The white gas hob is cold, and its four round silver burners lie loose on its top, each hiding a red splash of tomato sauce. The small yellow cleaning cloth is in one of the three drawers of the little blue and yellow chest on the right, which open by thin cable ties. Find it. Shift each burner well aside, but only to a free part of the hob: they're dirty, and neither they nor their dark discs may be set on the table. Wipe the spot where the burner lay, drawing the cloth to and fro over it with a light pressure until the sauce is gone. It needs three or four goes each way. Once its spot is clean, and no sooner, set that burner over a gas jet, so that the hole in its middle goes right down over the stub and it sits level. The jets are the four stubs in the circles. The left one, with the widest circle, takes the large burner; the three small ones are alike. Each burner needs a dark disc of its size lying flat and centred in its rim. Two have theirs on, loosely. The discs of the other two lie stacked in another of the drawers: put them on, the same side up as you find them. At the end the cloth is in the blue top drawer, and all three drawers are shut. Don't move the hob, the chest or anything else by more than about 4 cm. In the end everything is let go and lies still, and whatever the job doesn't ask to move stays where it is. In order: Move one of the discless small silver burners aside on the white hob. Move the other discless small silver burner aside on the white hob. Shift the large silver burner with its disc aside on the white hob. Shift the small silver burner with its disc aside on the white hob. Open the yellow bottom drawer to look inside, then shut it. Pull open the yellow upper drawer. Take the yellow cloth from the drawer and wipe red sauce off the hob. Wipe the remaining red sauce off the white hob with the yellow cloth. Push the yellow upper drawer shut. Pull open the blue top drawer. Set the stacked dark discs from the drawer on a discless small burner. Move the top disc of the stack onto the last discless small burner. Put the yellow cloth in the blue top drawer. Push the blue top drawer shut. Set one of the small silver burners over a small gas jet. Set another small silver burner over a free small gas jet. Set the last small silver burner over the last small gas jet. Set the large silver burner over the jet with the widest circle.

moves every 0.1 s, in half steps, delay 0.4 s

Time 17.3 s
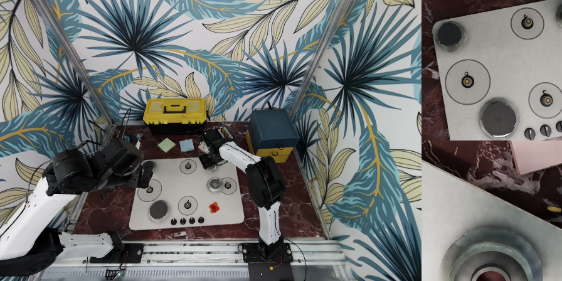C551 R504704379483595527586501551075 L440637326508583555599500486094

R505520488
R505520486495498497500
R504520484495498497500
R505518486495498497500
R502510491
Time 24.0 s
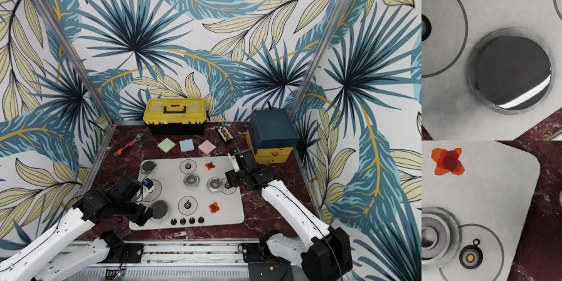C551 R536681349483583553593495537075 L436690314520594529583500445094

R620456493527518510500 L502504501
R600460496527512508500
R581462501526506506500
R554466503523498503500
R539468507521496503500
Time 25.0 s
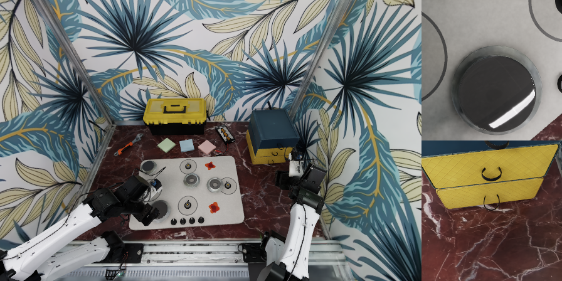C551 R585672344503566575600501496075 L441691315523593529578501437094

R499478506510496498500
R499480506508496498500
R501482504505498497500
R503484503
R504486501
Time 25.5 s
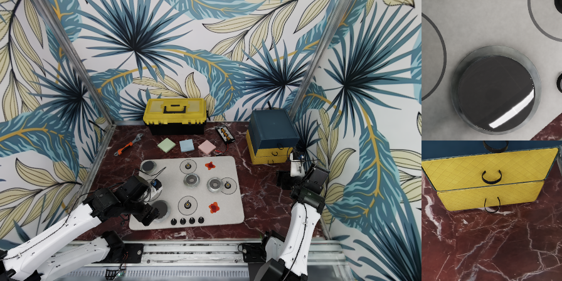C551 R585672344500565576600502498075 L441691315523593529578501437094

R504490501
R502496501
R502500500
hold
hold
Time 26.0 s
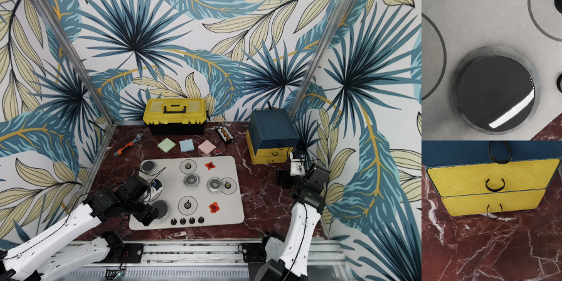C551 R585670345500563578600501500075 L441691315523593529578501437094

L512526507499520502500
L523554517499542502500
L528570520498548500500
L530568523501546496500
L528552522506534490500
L526540520510522489500
L519528518510510489500
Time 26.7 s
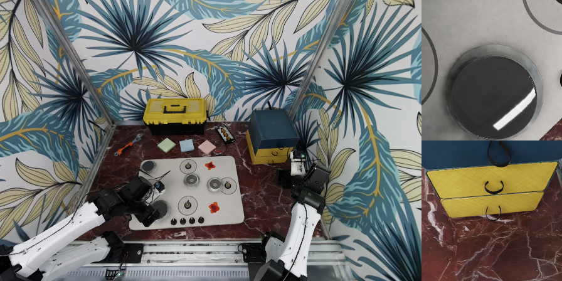C551 R585669345500563578600500500075 L442697315522594524571501429094

L514520515506504492500
L512506514506502492500
L509500512504500493500
L506496509503500495500
L506496507
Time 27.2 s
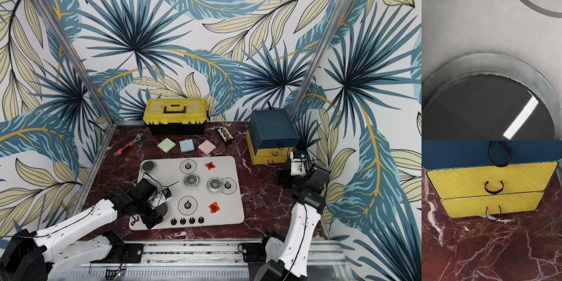C551 R585669345500563578600500500075 L444710317525595519558501418094

L503496505
L503496505
L503498503
L503498503
hold
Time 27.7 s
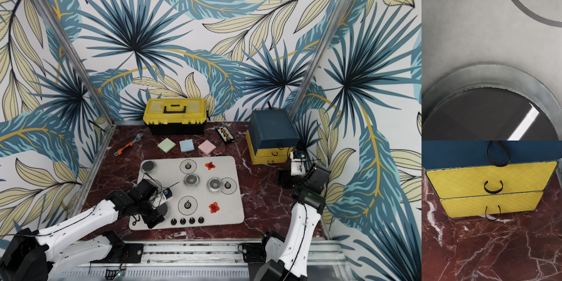C551 R585669345500563578600500500075 L445711318527594521557502418094

hold
hold
hold
L500496502500500498494
L502496501500500498494
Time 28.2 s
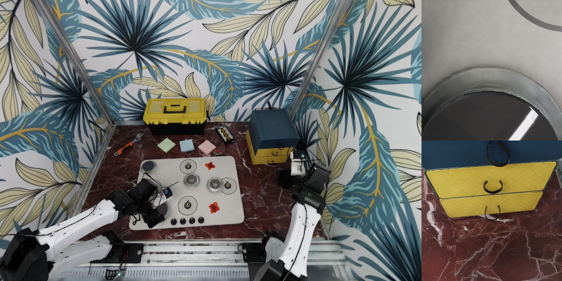C551 R585669345500563578600500499075 L445710318528594521557501418094

L502496501500500500488
L502496501500500500488
L502498500500500500488
L500498500500500500488
L500498500500500500494
L500498500500500500494
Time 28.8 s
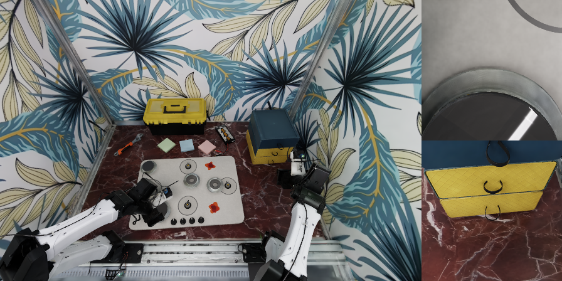C551 R585669345500563578600500499075 L446710318529594521557500418082

L500474500500500500494
L500448500500500500504
L501430514502494500500
L502422526504488499500
L499448564502468500500
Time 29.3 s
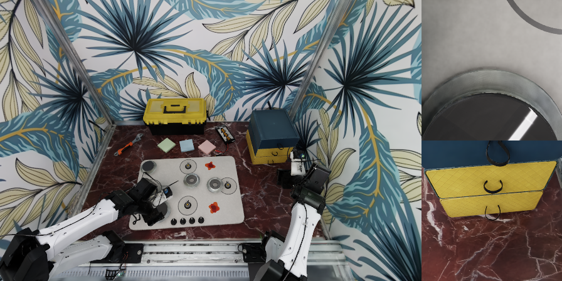C551 R585669345500563578600500499075 L446710318529594520557500418078

L496474600498448500500
L493496629496434501500
L497498645502428500500
L502502631510436498500
L504510614513446495500
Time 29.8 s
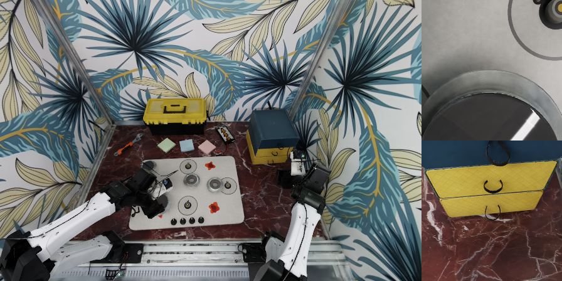C551 R585669345500563578600500499075 L447698324528593523563500422078

L499530572511464495500
L496544544510476498500
L497538528510486498500
L496538516508490498500
L495528514506492499500
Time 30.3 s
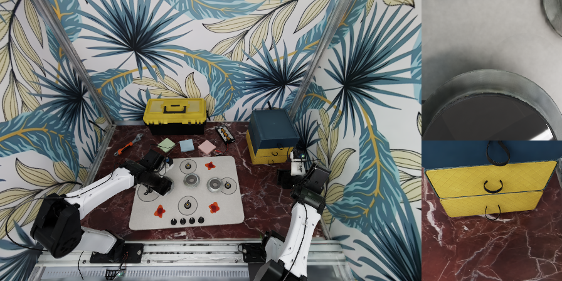C551 R585669345500563578600500499075 L447702346517595527586499449078

L495522514508492500500
L495514514506492501500
L492512510506494501500
L492508508504494501500
L491508506504494501500
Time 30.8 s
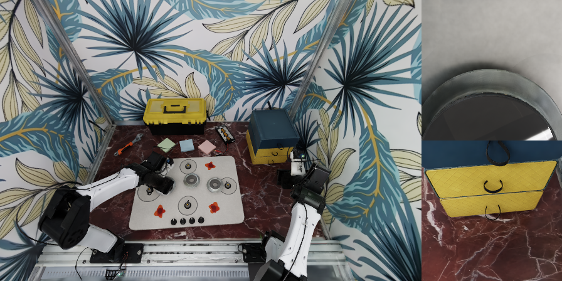C551 R585669345500563578600500499075 L447709349516594529588499453078

L491506506502494501500
L491506506502494501500
L493506504
L495506503
L496504501
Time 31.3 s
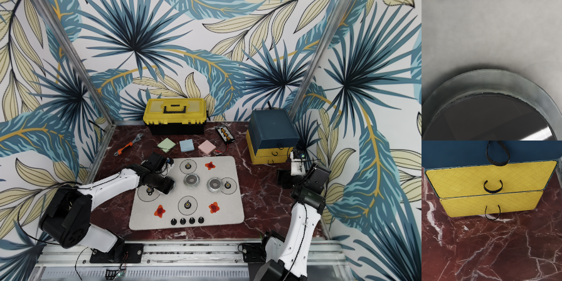C551 R585669345500563578600500499075 L448709349517594531589499454078

hold
hold
hold
hold
hold
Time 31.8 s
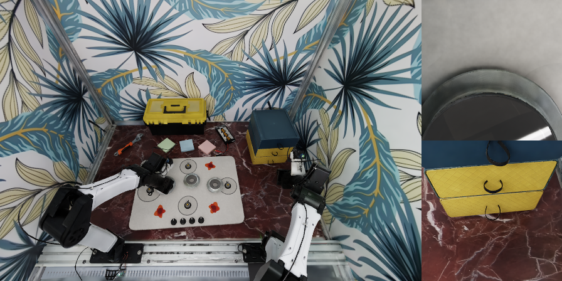C551 R585669345500563578600500499075 L447710350515594532590500456078

L500500500500500500516
L500500500500500500516
L500500498500500500511
L499502496
L499502496
L499502496
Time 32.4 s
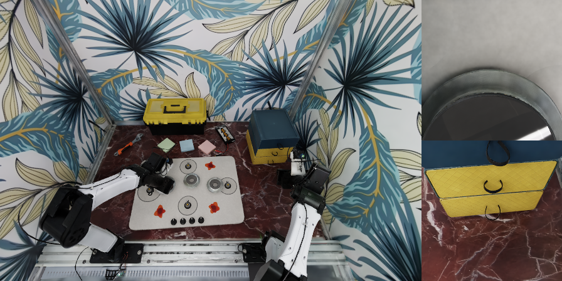C551 R585669345500563578600500499075 L447710350515593532590500456088

L499502496
L499502496
L497480497
L499460496
L500428498
L503394505
L473394525503490497500
L441412537500480500500
L405450550496468501500
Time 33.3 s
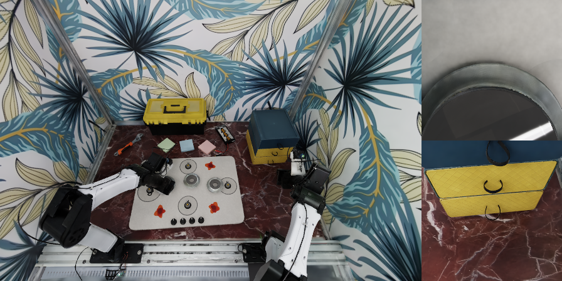C551 R585669345500563578600500499075 L446709349514594531590500456093

L396476556494464501500
L410494553494468499500
L426498551496474499500
L448494542498482499500
L462488538500488498500
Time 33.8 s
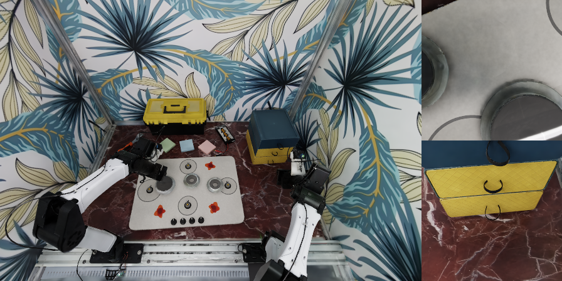C551 R585669345500563578600500499075 L436693359510593536596501471093

L481490525501494498500
L495492514
L503494505
L503492505
L503492505
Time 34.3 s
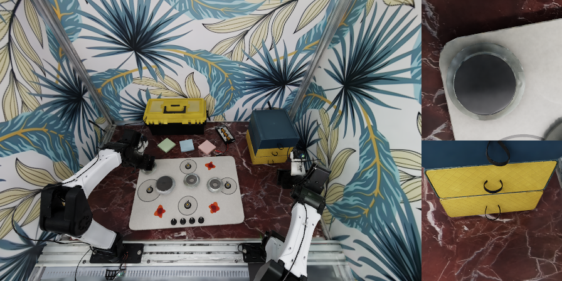C551 R585669345500563578600500499075 L421693367503594535599501489093

L503492505
L503492505
L503494505
L503498503
hold
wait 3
